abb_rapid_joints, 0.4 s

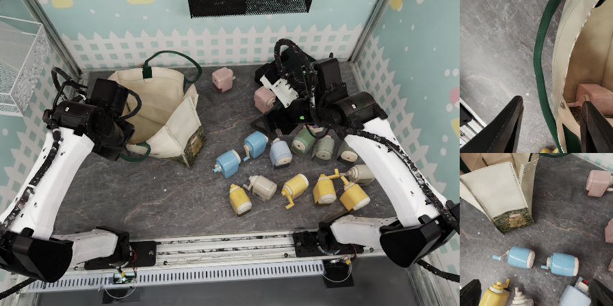R joints 22 70 78 -53 -21 -11, 273 -121 292, 46 60 -66, 71 -69 -13, 94. L joints -18 72 77 -76 -15 -75, 253 276 218, 36 18 -92, 84 -49 24, 45. Camera -158 1 873, 49 -3 -87, -6 -100 0
T_ROB_R: MoveAbsJ [22.4,69.6,78.2,-53.4,-21.4,-10.7], vmax, fine, tool0;
T_ROB_R: g_MoveTo 93.8;
T_ROB_L: MoveAbsJ [-18.2,71.8,77.0,-76.4,-15.1,-74.9], vmax, fine, tool0;
T_ROB_L: g_MoveTo 44.7;

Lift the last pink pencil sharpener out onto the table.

T_ROB_R: g_MoveTo 94.6;
T_ROB_L: MoveAbsJ [-17.5,85.3,101.2,-90.6,-6.4,-77.1], vmax, fine, tool0;
T_ROB_L: g_MoveTo 45.3;
